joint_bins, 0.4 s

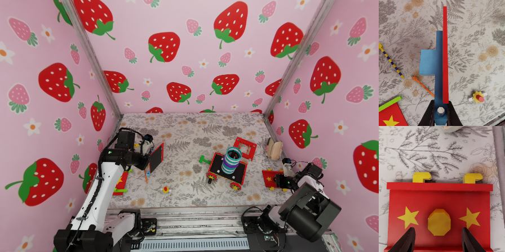R joints -49 71 31 -28 -19 -42, 203 -454 38, 48 -4 -87, -9 -100 0, 56. L joints -3 62 60 -60 13 24, 253 257 191, 45 -26 -86, -49 -87 0, 14. Camera -132 66 863, 67 -2 -74, -2 -100 1

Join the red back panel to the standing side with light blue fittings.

132 137 124 142 130 132 150 128 128 128 128 128 128 0
